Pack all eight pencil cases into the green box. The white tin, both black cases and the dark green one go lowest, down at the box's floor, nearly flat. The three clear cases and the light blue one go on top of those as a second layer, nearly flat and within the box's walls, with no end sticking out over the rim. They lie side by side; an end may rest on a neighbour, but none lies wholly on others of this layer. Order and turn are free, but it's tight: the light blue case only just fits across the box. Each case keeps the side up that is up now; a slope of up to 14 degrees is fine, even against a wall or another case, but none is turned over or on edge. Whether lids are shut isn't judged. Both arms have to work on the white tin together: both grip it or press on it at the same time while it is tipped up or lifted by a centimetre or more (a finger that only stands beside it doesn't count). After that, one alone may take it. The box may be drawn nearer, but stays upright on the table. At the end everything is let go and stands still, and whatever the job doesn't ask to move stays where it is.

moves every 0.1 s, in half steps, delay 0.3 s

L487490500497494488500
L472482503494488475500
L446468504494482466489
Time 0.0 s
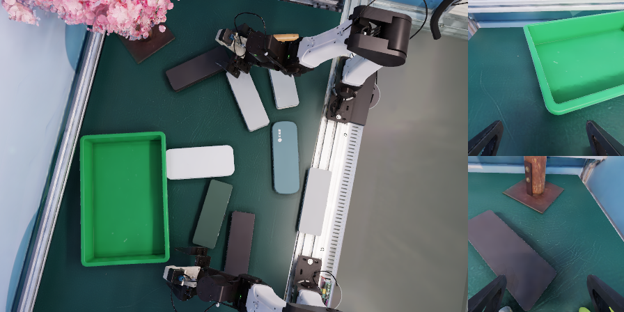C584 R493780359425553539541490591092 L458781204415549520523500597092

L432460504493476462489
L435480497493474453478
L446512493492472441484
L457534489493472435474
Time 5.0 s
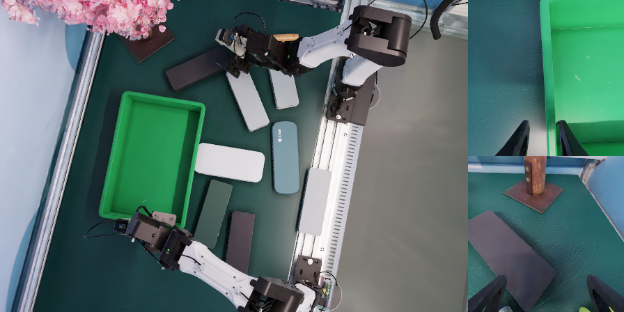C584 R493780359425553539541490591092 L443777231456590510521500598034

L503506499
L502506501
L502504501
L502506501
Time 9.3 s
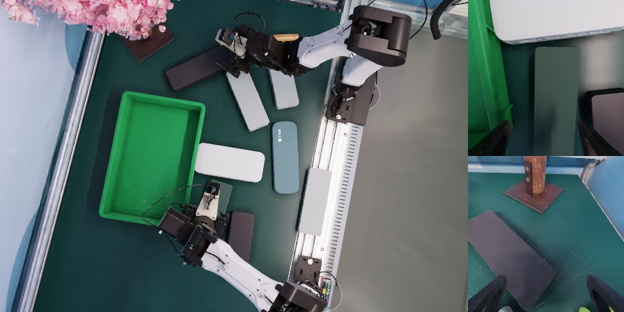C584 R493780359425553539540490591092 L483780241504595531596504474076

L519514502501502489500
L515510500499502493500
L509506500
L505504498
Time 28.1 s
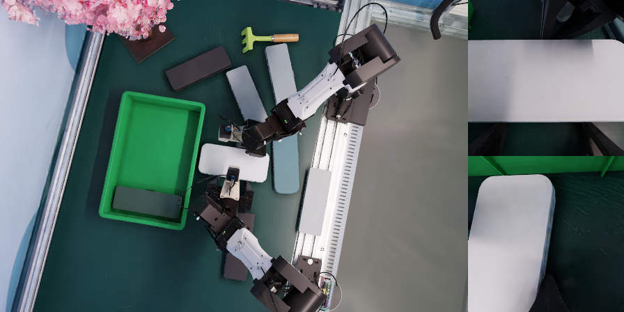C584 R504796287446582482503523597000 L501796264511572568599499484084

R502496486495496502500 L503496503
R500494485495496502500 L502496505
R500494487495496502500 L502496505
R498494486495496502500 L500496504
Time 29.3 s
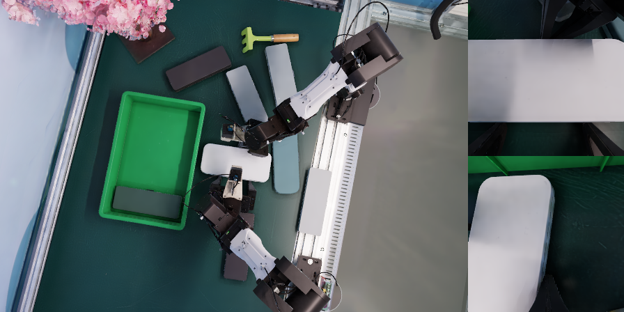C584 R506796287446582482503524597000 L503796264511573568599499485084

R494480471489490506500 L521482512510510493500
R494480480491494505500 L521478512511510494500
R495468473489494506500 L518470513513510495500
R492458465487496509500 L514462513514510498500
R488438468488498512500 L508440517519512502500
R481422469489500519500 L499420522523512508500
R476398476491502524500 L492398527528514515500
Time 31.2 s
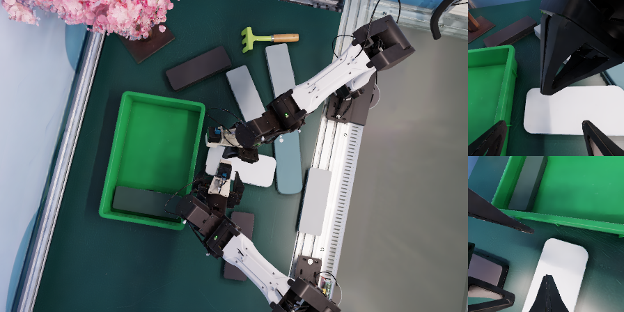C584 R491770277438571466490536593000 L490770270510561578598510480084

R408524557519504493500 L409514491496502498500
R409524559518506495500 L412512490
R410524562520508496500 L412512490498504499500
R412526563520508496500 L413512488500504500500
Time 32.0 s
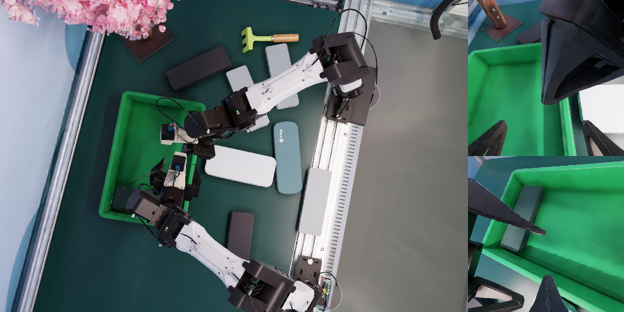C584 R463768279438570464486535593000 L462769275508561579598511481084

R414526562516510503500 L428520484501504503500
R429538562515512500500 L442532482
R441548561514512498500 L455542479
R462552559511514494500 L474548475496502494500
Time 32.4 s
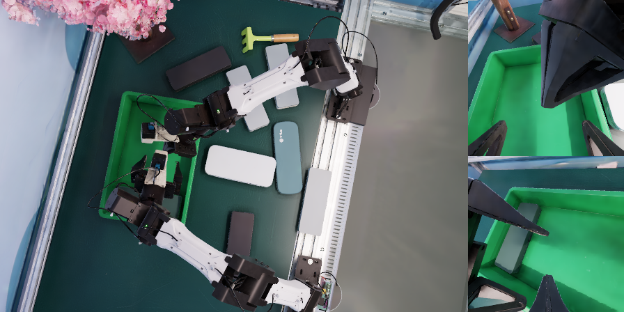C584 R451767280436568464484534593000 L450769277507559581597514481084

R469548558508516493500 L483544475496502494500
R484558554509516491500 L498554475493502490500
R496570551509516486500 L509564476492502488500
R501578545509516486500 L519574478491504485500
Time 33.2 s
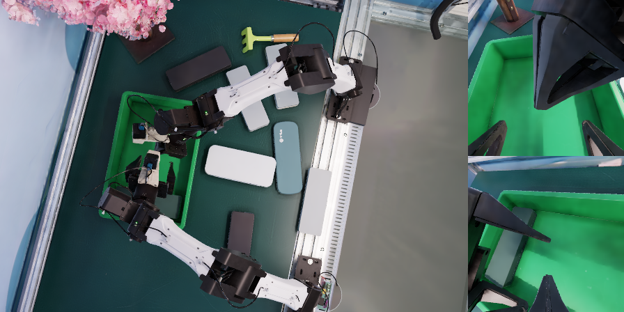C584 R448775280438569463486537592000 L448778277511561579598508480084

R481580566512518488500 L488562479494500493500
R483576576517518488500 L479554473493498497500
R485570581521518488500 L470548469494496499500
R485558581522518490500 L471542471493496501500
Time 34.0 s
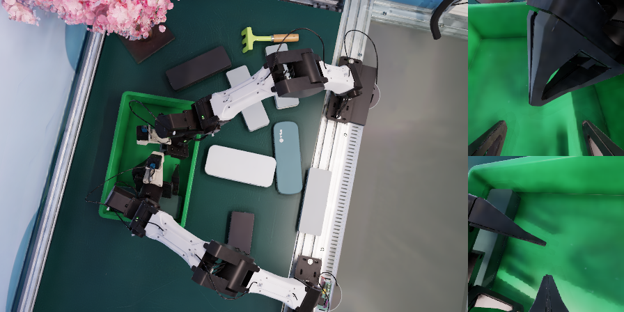C584 R448787281442573465491537592000 L450790276516563576598500479084

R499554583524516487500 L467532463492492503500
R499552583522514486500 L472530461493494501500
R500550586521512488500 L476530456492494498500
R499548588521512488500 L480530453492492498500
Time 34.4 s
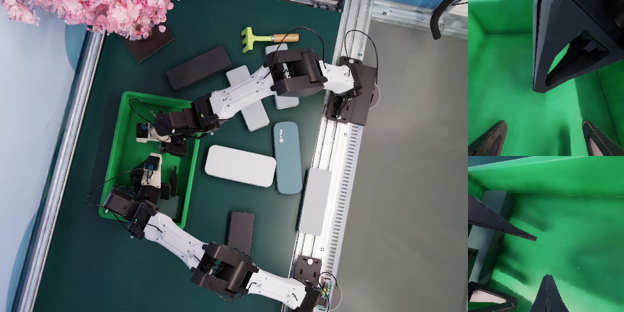C584 R448787283442574467492536593000 L447790275513564576598502481084

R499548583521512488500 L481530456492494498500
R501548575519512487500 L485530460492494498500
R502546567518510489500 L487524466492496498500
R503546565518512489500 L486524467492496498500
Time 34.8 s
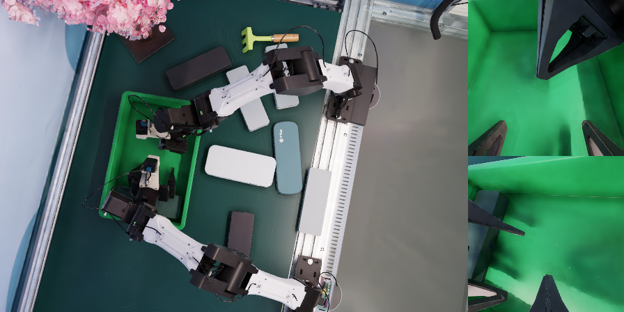C584 R447788286442575468493534594000 L446791273512564576599502483084

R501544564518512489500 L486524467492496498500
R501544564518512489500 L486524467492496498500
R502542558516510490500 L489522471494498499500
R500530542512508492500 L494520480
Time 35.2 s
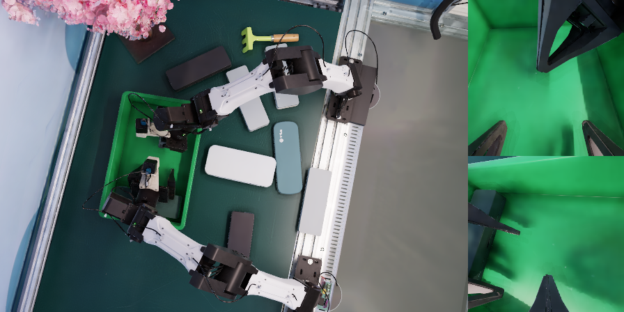C584 R448788287442575469493533594000 L446791273511564576599502483084

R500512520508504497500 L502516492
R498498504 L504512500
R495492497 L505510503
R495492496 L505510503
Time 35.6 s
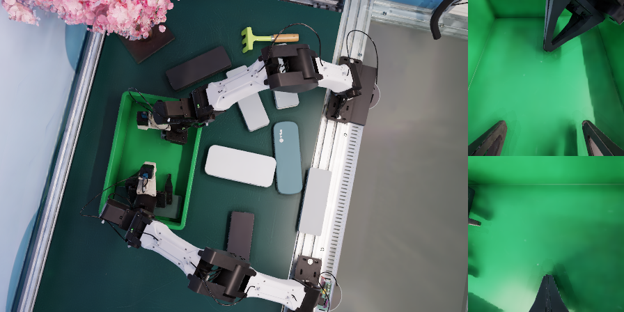C584 R448795295445581477499527596000 L444792269510566575599501486084

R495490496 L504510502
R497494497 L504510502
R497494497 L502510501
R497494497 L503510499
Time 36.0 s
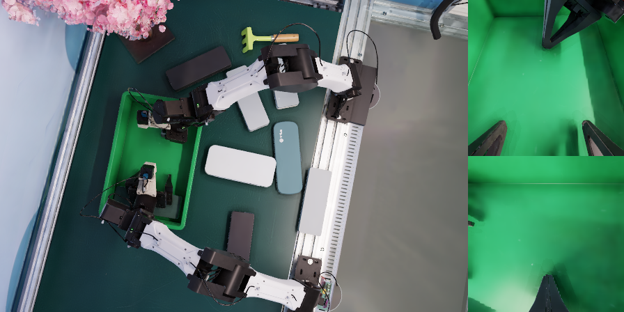C584 R448794296445581478499526596000 L444792269510566574599501485084

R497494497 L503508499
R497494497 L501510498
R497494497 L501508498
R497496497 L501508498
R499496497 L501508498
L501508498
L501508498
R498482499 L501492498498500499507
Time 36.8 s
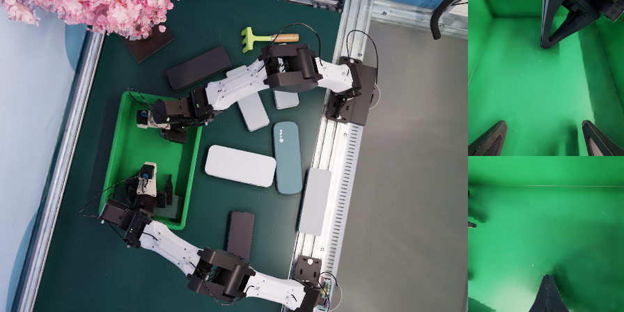C584 R448794296445580478499526596000 L444793269511566575599501485084

R498466499 L501478498498500499507
R500440500 L502452496
R503420499 L503426497
R522402499 L512398499
R541390497 L521368503503498499500
R570414492498502499500 L545372499505498503500
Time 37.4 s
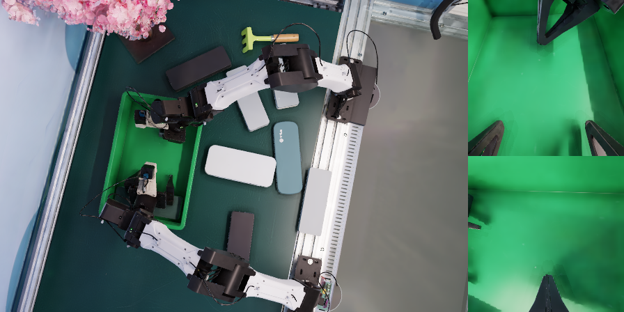C584 R447791296445581478499526596000 L445793268512568572599500484091

R591448489 L565370497506500505500
R611490489499502493500 L582380498507500508500
R585508493499502493500 L554392507510498511500
R575502495 L552408506511498509500
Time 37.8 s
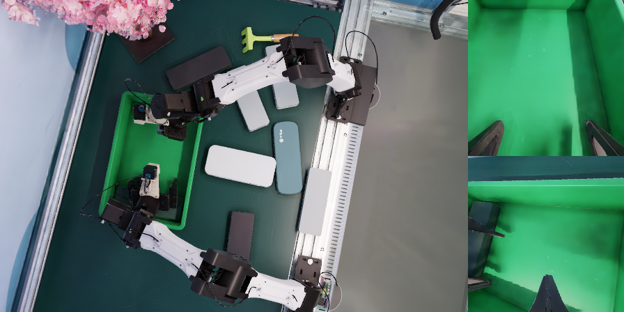C584 R453775294442578476498528596000 L452789265516571569598494483091

R570490492498504504500 L556420504511496509500
R586484491498504504500 L574424497508496506500
R564480490497504505500 L560422503508496506500
R562482494497504505500 L556420508512496508500
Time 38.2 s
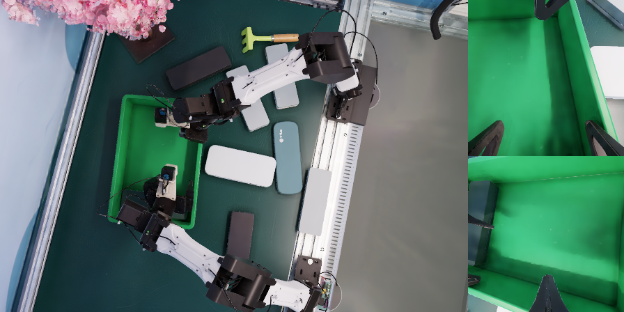C584 R467779293447582476500528596000 L462786263515572568598497481091

R568490496497506505500 L559424505512494508500
R588500496498506504500 L578430498511494505500
R569496494 L564428505510496502500
R564494494498504504500 L565432508513498501500
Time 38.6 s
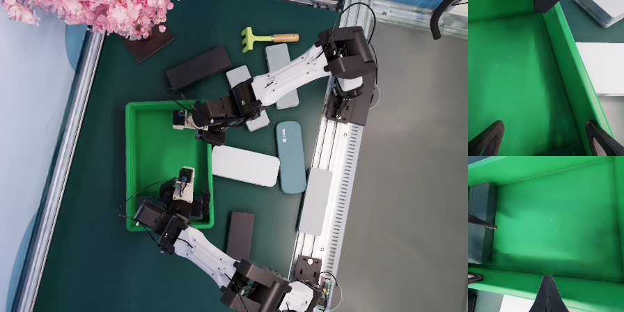C584 R478777291446581476500529596000 L473785261515574566598498481091

R567496498498506504500 L580442504511498496500
R582502498499506502500 L593448499509498495500
R560500499 L571442504509498495500
R546502501498506504500 L558442509511498496496
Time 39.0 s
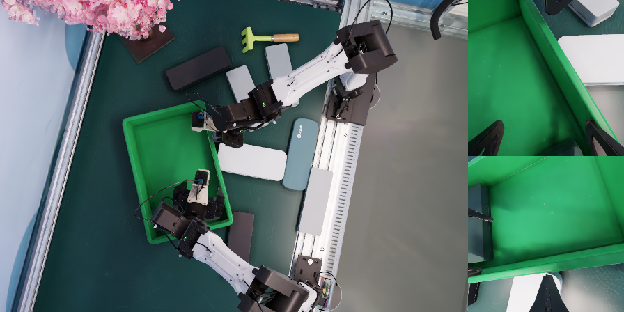C584 R490777289446580475500530595000 L482785259512575565598501481091

R542506504499506502500 L540444509512496499500
R550512506 L543446507512494499500
R545506503 L540444509513496501500
R531502503 L529442513514496502500
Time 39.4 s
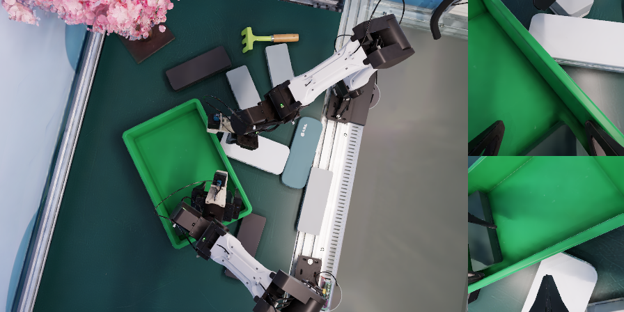C584 R499778288446580475501531595000 L493785257515576563598498479087

R526506505 L518444513514496502500
R523510506 L516448514514496502500
R525514507 L516450514513496500500
R523512506501504503500 L521454512513496500500
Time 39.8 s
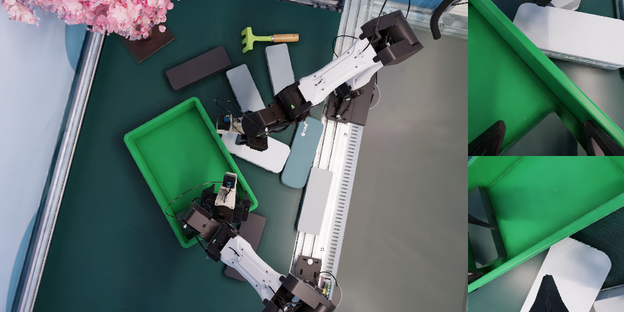C584 R505778287446580474501531595000 L499786257515577562598497479087

R522510506 L524456511512496499500
R520508505 L526460510512498499500
R515506507 L522462510510498498500
R510504507 L518462508510498498500
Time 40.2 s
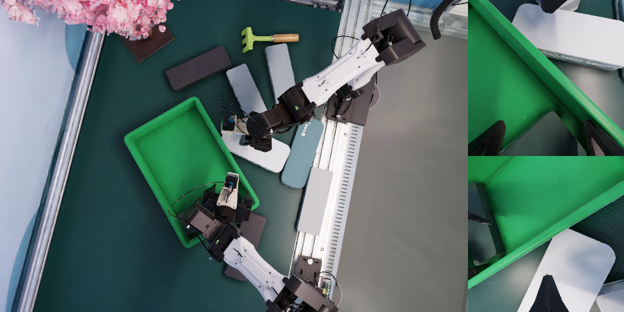C584 R507780287446580475501531595000 L500786257514576563598499480087

R507502508 L516462508508498497500
R507502508 L516462508508498497500
R507502508 L516462508508498497500
R506502507 L515462507508498497500
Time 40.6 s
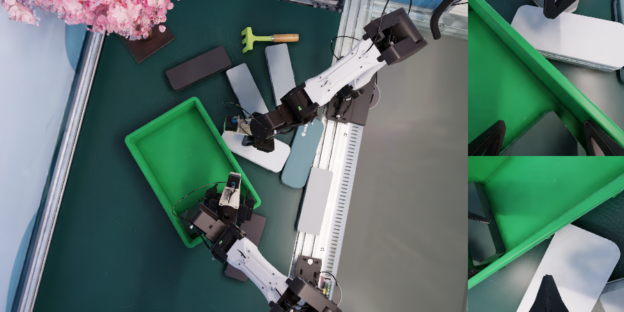C584 R508781287445580475502531595000 L501785257514576564598499480087

R503500503 L513464506508498497500
L504466506510498498500
L500472509509498500500
L498482508507500499500
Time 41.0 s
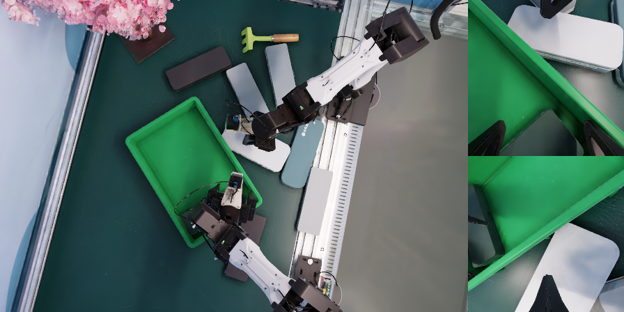C584 R509781288444579475502531595000 L503784257514576563598499480087

L497492505
L496496505
L494496504
L494498504
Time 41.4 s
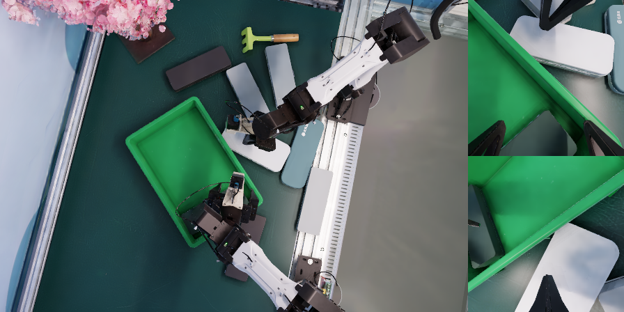C584 R509781288444579476502531595000 L504781258515574566598498480087

L494498504
L494498504
L495498502
L495498502
L495498502
L494498504
L495498502
R515498511499510497500 L493482501
R529494522501518498500 L490466498
R550494540501526498500 L493452497
R564500556503530497500 L497442492
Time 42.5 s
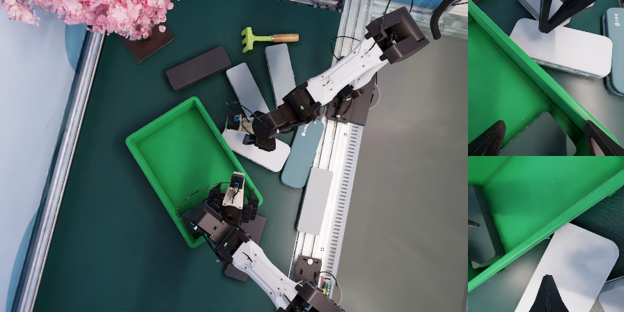C584 R509780288444579476503531595000 L503781258515573566598498480087

R568510567505534494500 L506458496494486499492
R568516567506534492500 L514476502487472499492
R556520559509534491500 L518496508481458498488
R550524554509532491500 L519510511478450496492
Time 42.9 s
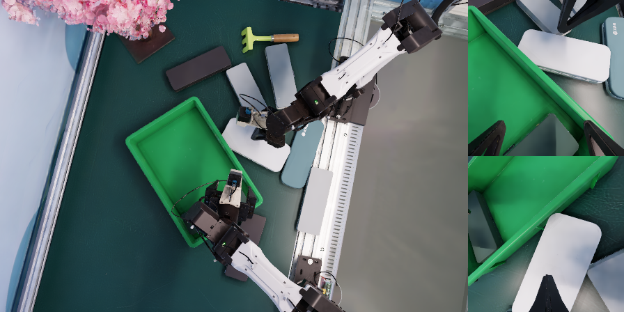C584 R517777293439577480512534593000 L501773260513572568598501480084

R532522541508524493500 L507518508476442495488
R519520531508516493500 L497520505475438497492
R510514522507510494500 L493518506477436498489
R507510514506506496500 L489514504478436499493
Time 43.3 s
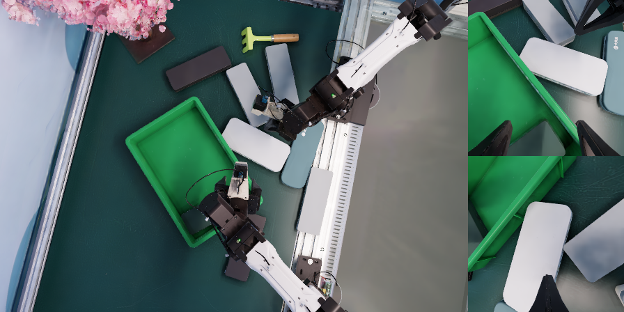C584 R525779299439578488525533591000 L506770264504577564600499495069

R505510513506504496500 L486510507480434500490
R506510511506504496500 L482506510482434501494
R505508509506502496500 L482510511480434500491
R503508508504502495500 L483524508478436496494
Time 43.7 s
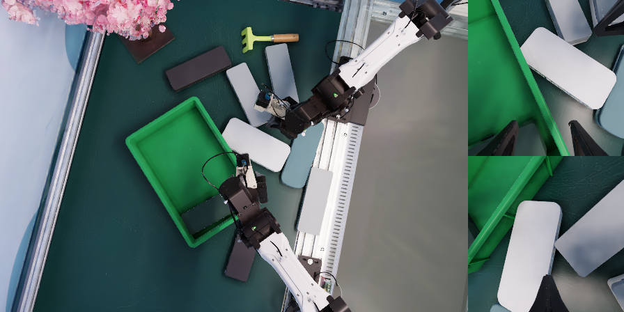C584 R525779300439578491528532590000 L509773267492583555598497519056

R503506503 L484544497478444496494
L485556489481454498500
L484566482487466500500
R498496499 L483572484490476502500
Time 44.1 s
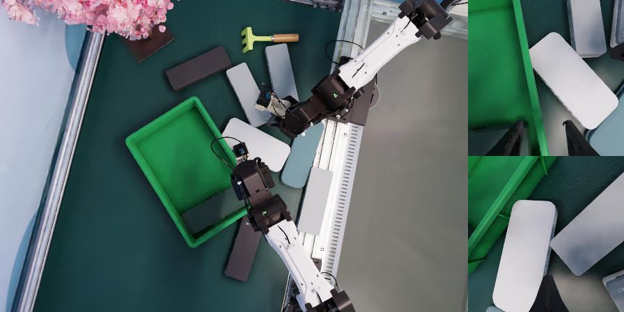C584 R526780302440580493530530591000 L510773272482587546591496542046

R496496498 L483570484491484505500
R496496498 L487568485493488506500
R496496498 L486546487495490506466
R496496498 L488530488497492507466
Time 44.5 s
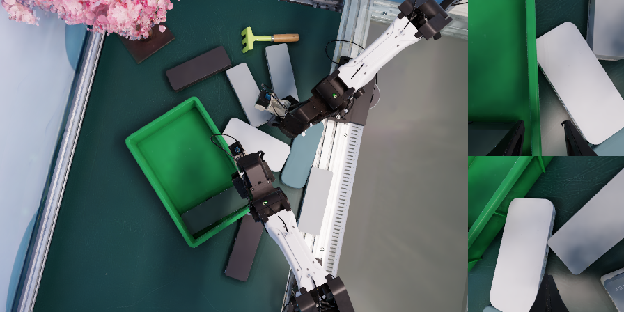C584 R526781302441580494530529591000 L509781271480589541586496551045

R496496498 L490516489495492506471
R497496497 L495514487494494504487
R497496497 L495512487495494502488
R497496497 L497508488495496502488
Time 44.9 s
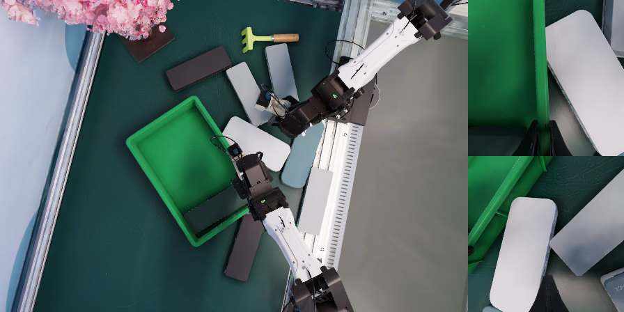C584 R526781302441580494530529591000 L508784271477589540585498553013

R496496498 L488508479495504502490
R497496497 L477510469495510502490
R497496497 L462510458495524502490
L450510446495532502490
L442510440497544501490
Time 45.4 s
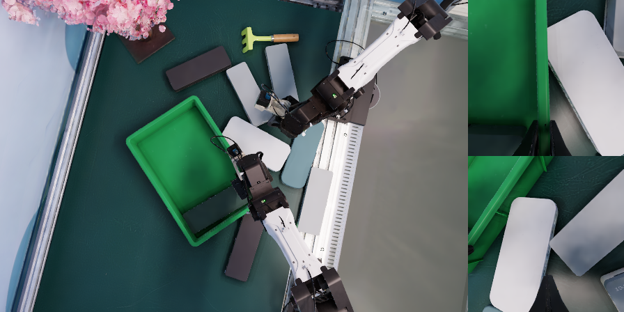C584 R526781302441580494530529591000 L507784271477589540585499553013

L442510440498550499490
L465510457496544498490
L465510466496548498490
L456510475497552497490
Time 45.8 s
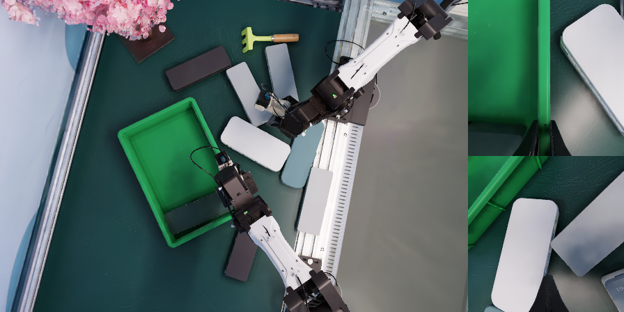C584 R526780302441580494530529591000 L495784263481589542591500540013

L466510482498546495490
L459510479498548495490
L457510478498552495490
L471510487498546495490
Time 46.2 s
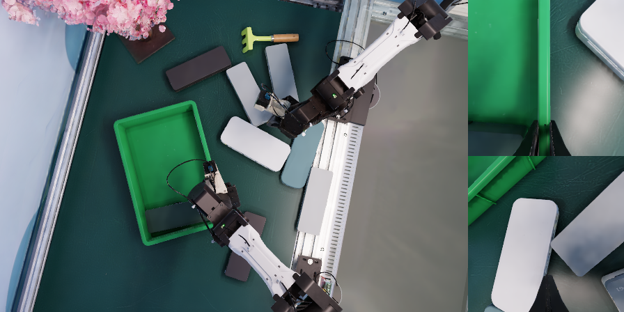C584 R526780302441580494530529591000 L485784258488589544597501523012

L470512484498544495490
L475512486498544495490
L472512489498542495490
L476512489498536495490
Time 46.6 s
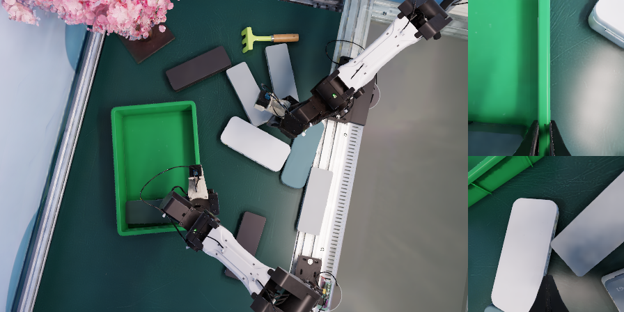C584 R526780302441580494530529591000 L476784256496589545600501506012

L497512488499526493490
L510512492497518492490
L519512493497514492523
L519512493497510492523
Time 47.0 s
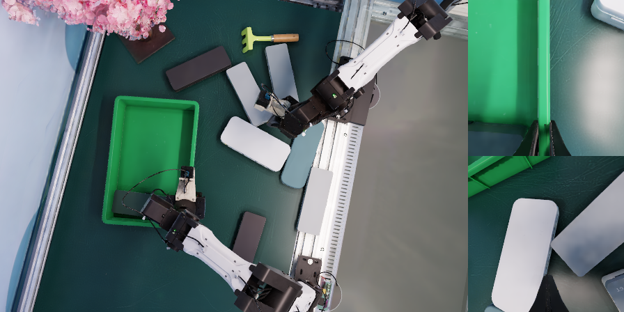C584 R526780302440580494530529591000 L469784255502589545600502490012

L518500495498506490520
L515490491497504492500
L511476494497502492500
L510470493496502494500
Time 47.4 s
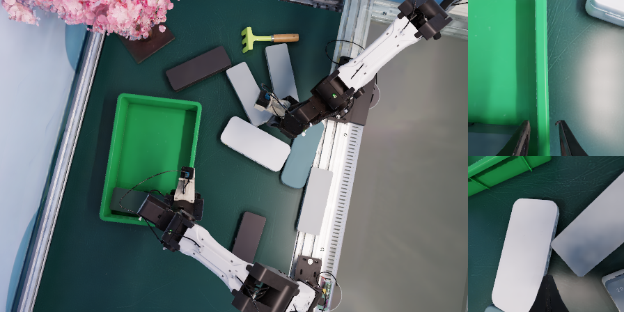C584 R526780301440580494530529591000 L470784255505589546599502486034

L508468493496500494500
L509472491497500497505
L511476490497500497505
L511476490
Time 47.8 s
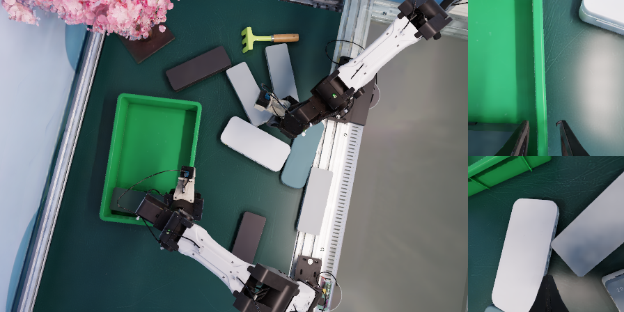C584 R526780301440580494530529591000 L470780256507589546599501485035

L508468493
L505464494
L505462494
L505466494
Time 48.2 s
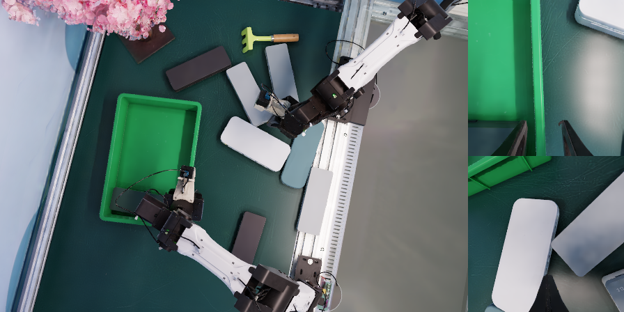C584 R526780301440580493530530591000 L471778255508589544599498484039

L505472494
L505474494
L505476494
L505476494
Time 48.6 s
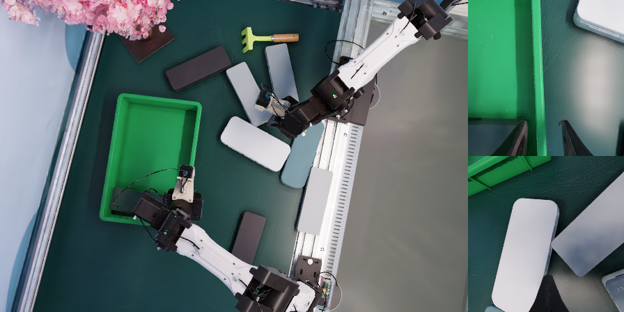C584 R526780301440580493530530591000 L471776255509589544599498484039

L503476495
L503480495
L500488496
L499498497
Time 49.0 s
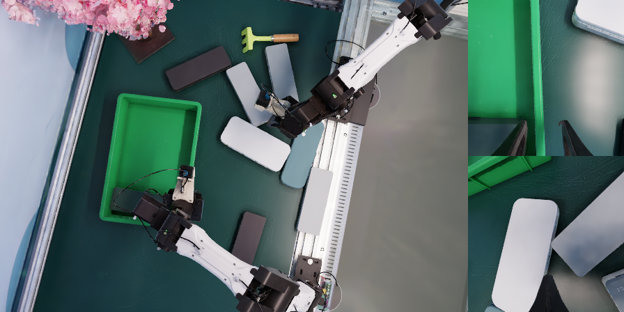C584 R526780301440580493530530591000 L471775255509589544599498484039

L499504497
L499504497
L498504499
L498504499
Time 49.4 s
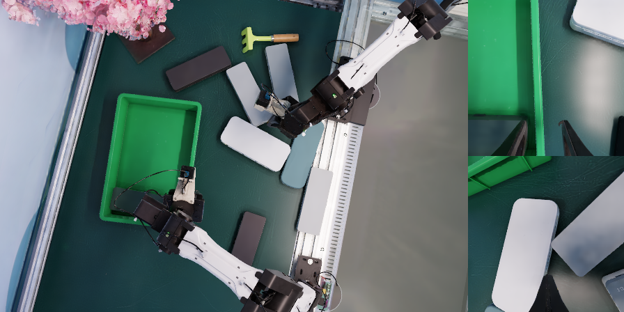C584 R526780301440580493530530591000 L471773255508589545599499484039

L498504499
L498504499
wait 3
L519500511505506498500
L541496521512512497500
L567498535518518495508
L588500543520522494508
L578496545519520498505
L576498546521520498516
L575502548521518497516
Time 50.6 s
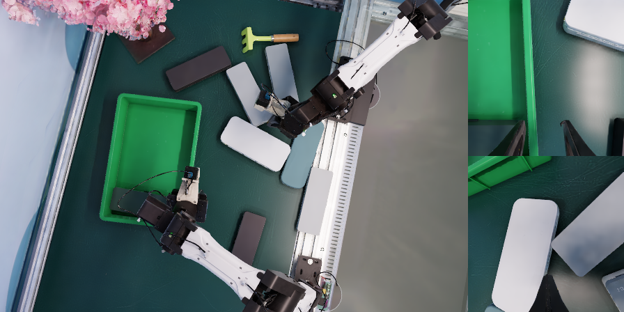C584 R526780301440580493530530591000 L478774257512587548598497480047

L582506547520518496508
L587508551520518494515
L588508552522518495514
L578508547520514494508
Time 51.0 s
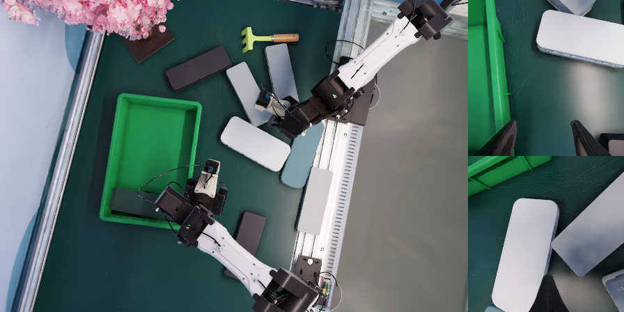C584 R526780301440580493530530591000 L491775264520582553595498468065

L565508541519512493510
L552506535519508493510
L546504530516508494506
L542504524514506493500
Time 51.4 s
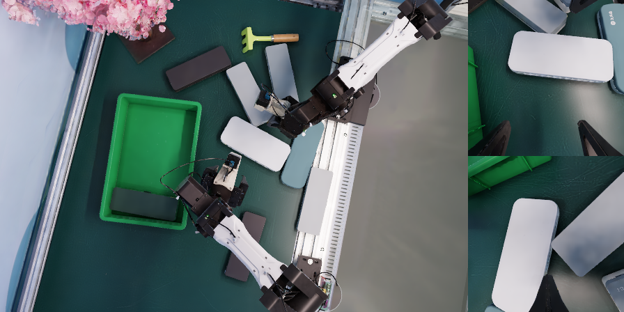C584 R526780301440580493530530591000 L502777270527578557591498460083

L533500520511506496500
L528502515509504495500
L527504513509506495500
L528510511507506494500
